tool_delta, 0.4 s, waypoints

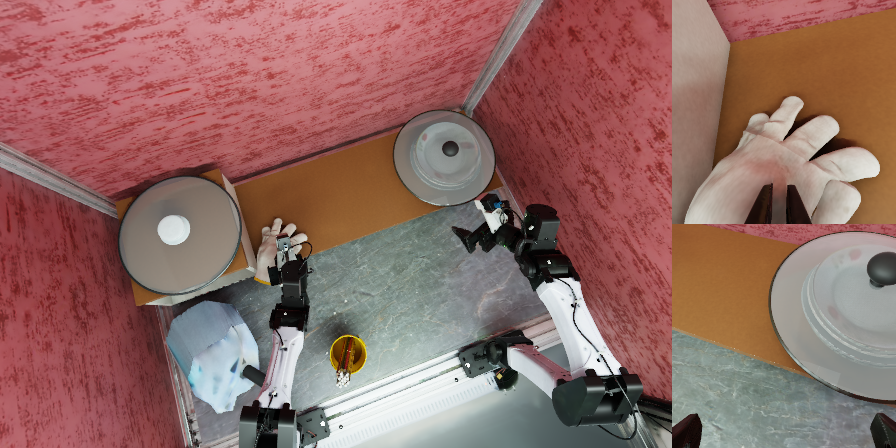R 346 868 248, -51 62 60, 77 1 64, 97. L -159 940 174, -32 55 77, 95 18 26, 9. Camera 1064, -1 97 26, 100 1 0

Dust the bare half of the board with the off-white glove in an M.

R500500500500500500501 L476504517504499502491
